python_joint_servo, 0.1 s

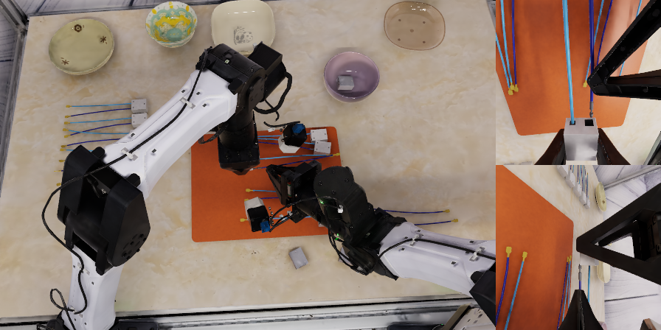R joints 46 92 30 35 -1 -72, 294 -4 100, 64 65 -41, 49 7 87, 1. L joints -36 125 112 -84 5 48, 308 56 105, -14 -2 -99, -98 -11 14, 24. Camera 6 12 853, 37 4 -93, 1 -100 -4
right.servo_j([0.794, 1.600, 0.531, 0.617, -0.020, -1.259])
right.gripper.move(0.001)
left.servo_j([-0.627, 2.182, 1.954, -1.473, 0.094, 0.831])
left.gripper.move(0.024)

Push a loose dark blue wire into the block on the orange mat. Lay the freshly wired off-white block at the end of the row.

right.servo_j([0.794, 1.599, 0.535, 0.626, -0.022, -1.259])
right.gripper.move(0.000)
left.servo_j([-0.623, 2.179, 1.950, -1.479, 0.092, 0.835])
left.gripper.move(0.000)
